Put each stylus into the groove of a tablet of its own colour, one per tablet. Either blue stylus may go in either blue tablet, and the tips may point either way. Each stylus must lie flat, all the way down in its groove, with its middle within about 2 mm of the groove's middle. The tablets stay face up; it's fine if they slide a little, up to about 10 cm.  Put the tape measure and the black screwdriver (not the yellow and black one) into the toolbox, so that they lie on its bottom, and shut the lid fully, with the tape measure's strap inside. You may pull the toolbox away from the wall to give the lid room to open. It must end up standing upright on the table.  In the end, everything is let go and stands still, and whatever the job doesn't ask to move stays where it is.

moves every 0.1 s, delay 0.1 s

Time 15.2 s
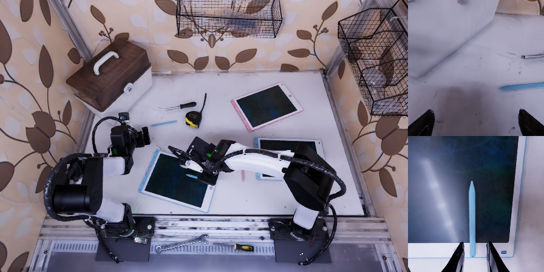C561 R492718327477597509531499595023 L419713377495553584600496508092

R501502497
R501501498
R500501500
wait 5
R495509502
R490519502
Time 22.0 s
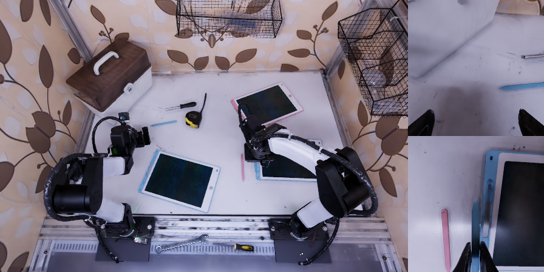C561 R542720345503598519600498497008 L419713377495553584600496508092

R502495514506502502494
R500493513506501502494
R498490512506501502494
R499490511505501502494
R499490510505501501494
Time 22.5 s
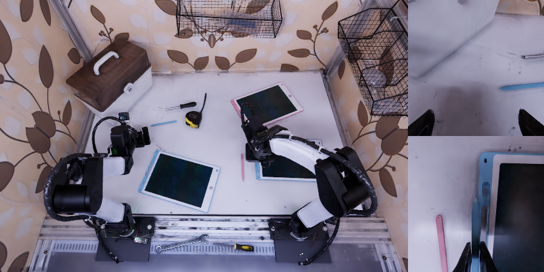C561 R543721346503598520600498495008 L419713377495553584600496508092

R499490510505501501494
R498490509505500501494
R499490509504500501494
R498490507504500501494
R498491506503500502494
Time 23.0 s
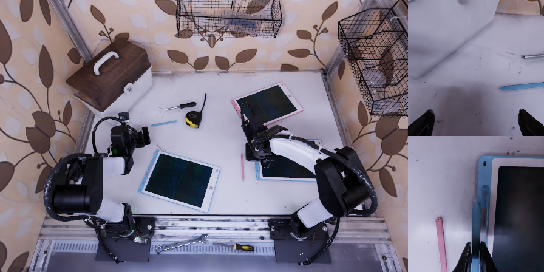C561 R544721347503598522600498494008 L419713377495553584600496508092

R498492505503500501494
R498495503
R499498501
hold
hold
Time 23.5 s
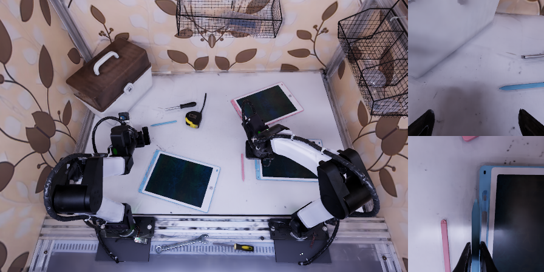C561 R543719349502597525600499494008 L419713377495553584600496508092

hold
R502505501
R504509502
R506514502
R508518501498500500494
R508521497
R506521495496499499494
R504521494496499499494
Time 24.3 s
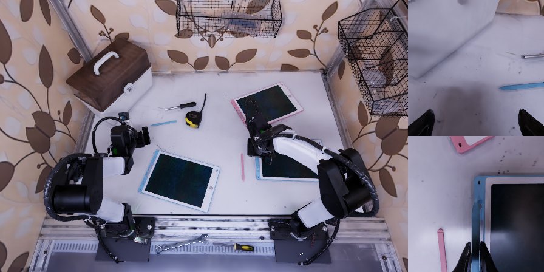C561 R545719352501596528600501492008 L419713377495553584600496508092

R504521493496498499494
R503519492496498499494
R503517492495498499494
R502516492495499499494
R502515491495499499494
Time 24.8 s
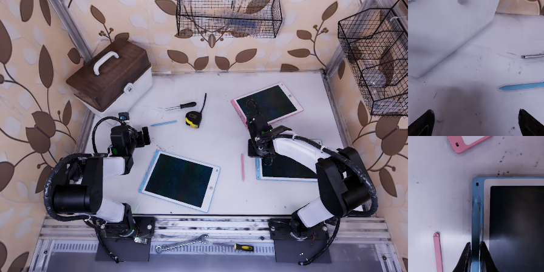C561 R546721352501596529600501492008 L419713377495553584600496508092

R501515491495499499494
R502515491495499499494
R502513491495499499494
R501508493497499500494
R499503497
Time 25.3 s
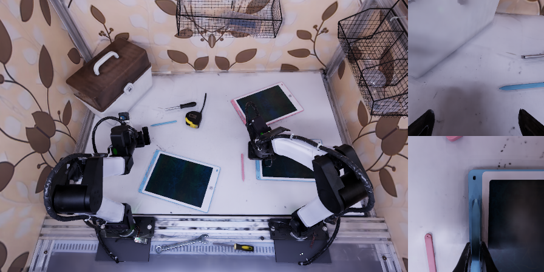C561 R546725350503597525600499493008 L419713377495553584600496508092

hold
hold
hold
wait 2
R500499500500500500514
R500499500500500500510
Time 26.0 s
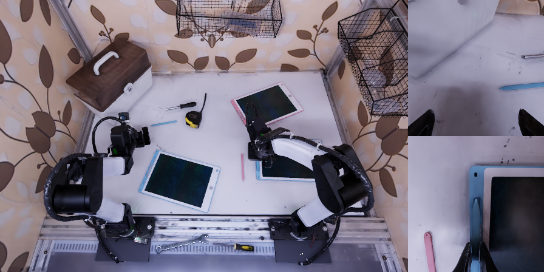C561 R546725350502597525600500493009 L419713377495553584600496508092

R500499500500500500507
hold
hold
hold
hold
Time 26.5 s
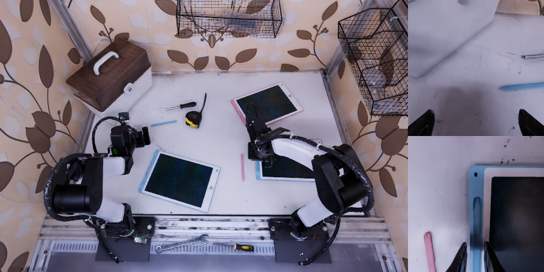C561 R546725350502597525600500493017 L419713377495553584600496508092

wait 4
R500490499
R500480499
R492469491499498500500
R482459487499496501500
R470470474500497501505
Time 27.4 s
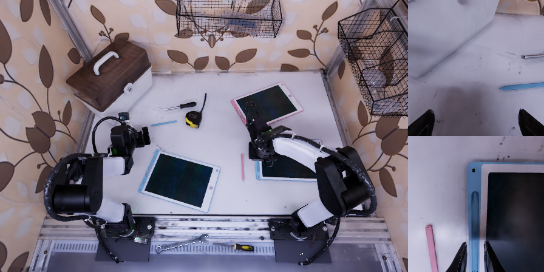C561 R546721348502597523600499494017 L419713377495553584600496508092

R464486462499500500505
R468506460499502499500
R476517466500504498500
R491514481501506498500
R497507495503506499500
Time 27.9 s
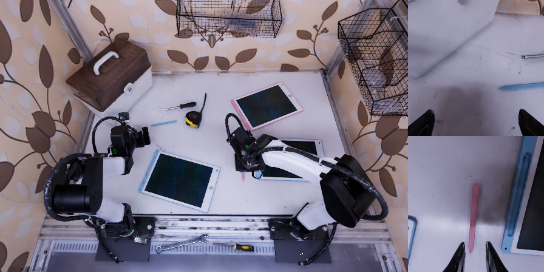C561 R531719334500598520600500503021 L419713377495553584600496508092

R501502505504506500500
R502502505504505499500
R503502504503504499500
R503502503502503498500
R502502502
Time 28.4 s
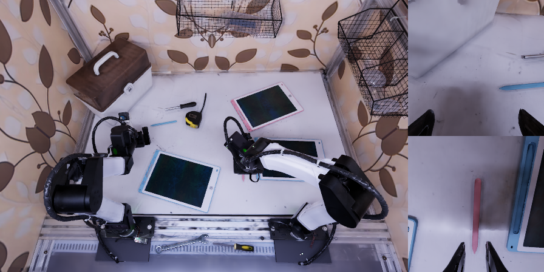C561 R530719335500597522600501499021 L419713377495553584600496508092

R502502501
R501502500
hold
hold
hold
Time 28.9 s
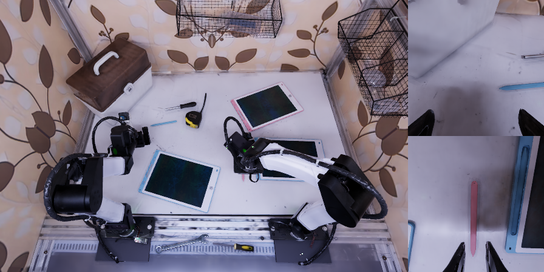C561 R531719335501597524600499497021 L419713377495553584600496508092

hold
hold
R499507503
R498514507500501500500
R498520510
R498520512
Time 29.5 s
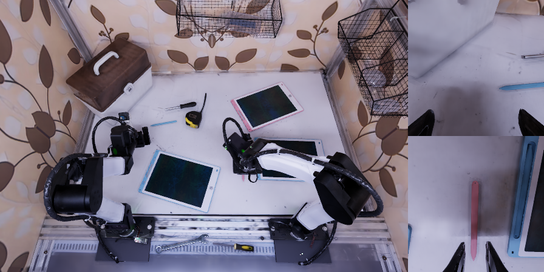C561 R531722335502597523600498497021 L419713377495553584600496508092

R497514511
R497509509502501502500
R498507506
R499507505
R500506504
